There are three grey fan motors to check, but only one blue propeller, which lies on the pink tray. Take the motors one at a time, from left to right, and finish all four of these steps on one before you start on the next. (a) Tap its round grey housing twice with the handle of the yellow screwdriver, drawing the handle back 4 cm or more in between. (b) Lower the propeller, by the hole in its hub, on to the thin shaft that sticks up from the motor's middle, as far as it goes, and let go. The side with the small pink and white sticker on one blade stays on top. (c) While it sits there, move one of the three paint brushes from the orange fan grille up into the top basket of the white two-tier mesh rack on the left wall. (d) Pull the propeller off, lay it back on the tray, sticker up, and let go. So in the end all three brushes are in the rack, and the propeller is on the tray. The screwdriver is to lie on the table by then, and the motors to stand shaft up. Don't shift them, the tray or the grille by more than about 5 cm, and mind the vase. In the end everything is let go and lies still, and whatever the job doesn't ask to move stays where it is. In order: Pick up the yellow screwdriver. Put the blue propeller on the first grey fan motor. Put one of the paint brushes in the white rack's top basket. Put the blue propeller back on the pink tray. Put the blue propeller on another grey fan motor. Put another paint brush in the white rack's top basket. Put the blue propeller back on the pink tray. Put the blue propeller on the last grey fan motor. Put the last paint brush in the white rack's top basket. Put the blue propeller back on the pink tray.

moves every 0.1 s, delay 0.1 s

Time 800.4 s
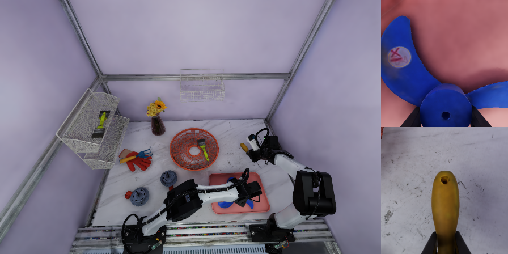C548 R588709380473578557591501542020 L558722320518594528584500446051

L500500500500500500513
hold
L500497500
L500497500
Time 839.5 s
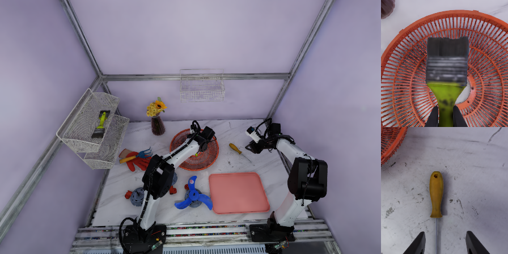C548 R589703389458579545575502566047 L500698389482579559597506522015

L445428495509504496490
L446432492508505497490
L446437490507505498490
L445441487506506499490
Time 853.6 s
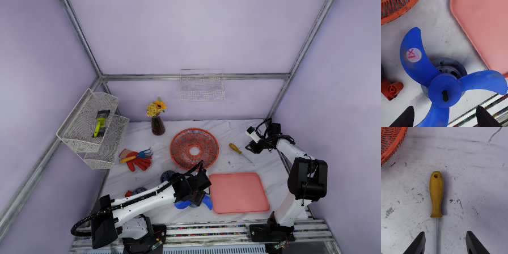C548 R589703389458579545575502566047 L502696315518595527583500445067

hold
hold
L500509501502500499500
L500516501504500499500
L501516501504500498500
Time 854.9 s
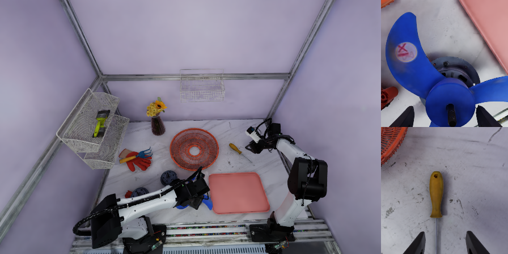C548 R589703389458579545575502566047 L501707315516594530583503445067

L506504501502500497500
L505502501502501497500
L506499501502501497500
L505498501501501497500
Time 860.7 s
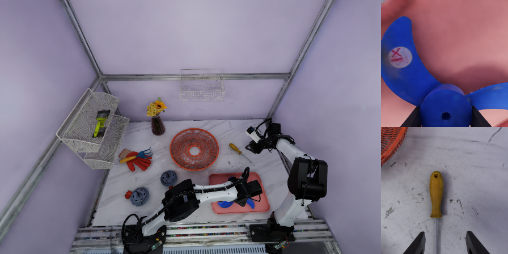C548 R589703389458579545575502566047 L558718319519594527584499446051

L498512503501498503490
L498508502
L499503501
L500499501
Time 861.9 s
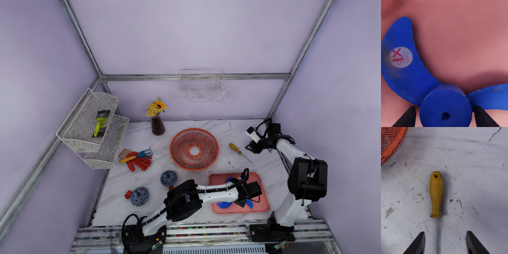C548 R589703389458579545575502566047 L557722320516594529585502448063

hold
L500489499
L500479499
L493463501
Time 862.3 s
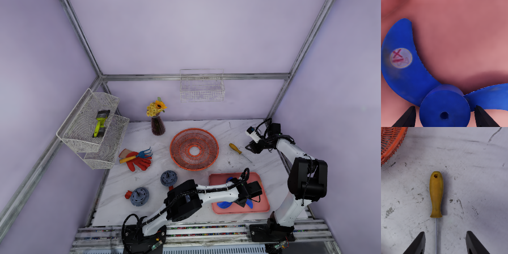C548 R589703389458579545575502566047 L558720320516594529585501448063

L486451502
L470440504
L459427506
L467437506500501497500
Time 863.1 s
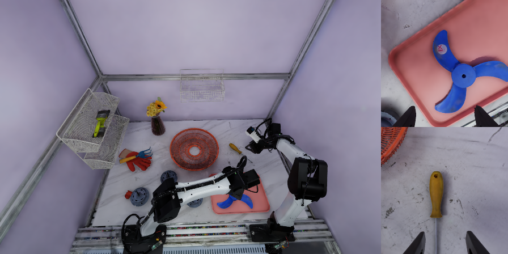C548 R589703389458579545575502566047 L546696322514595529586503449063

L490482500499502498500
L494484499499502497500
L496484500499502496500
L496484500499502496500
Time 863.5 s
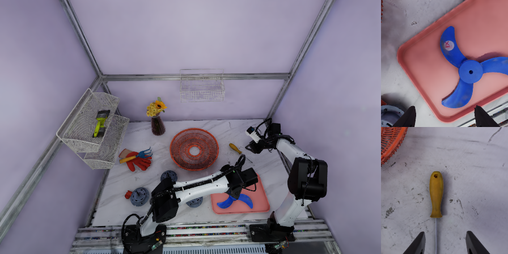C548 R589703389458579545575502566047 L544695322513595529585504448063

L496485500499501496500
L497492500
hold
L499506499
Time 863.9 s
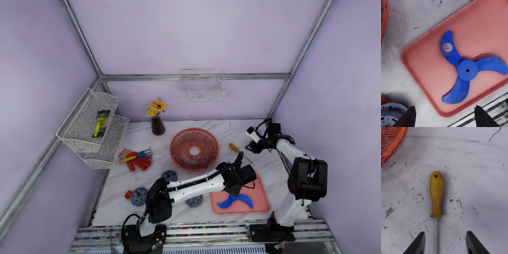C548 R589703389458579545575502566047 L543690322518594529585500448063

L500507499
L500506499
L500505500
L500505500
L500505500
L500504500
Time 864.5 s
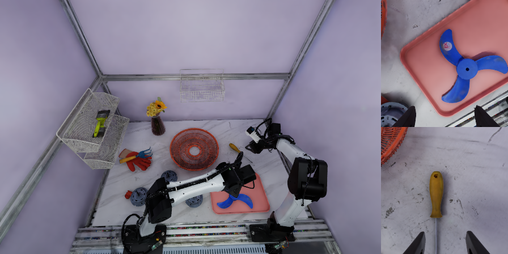C548 R589703389458579545575502566047 L543691322517594528585500447063

L501503500
L501503501
L501502501
L501502500
L501502501
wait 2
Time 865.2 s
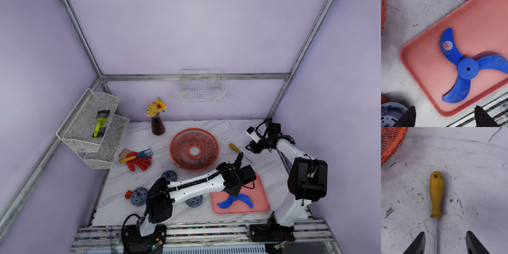C548 R589703389458579545575502566047 L543692322516595528585501447063

hold
hold
hold
hold
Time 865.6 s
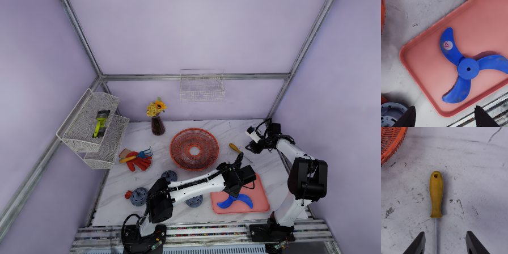C548 R589703389458579545575502566047 L543692322516595528585501447063

hold
hold
hold
hold
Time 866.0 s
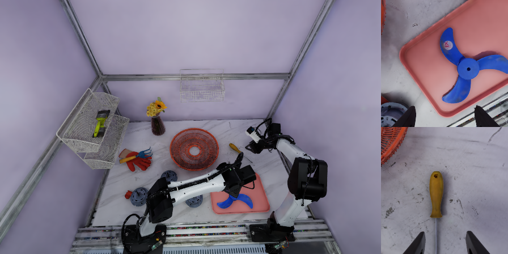C548 R589703389458579545575502566047 L543692322516595528585501447063

done
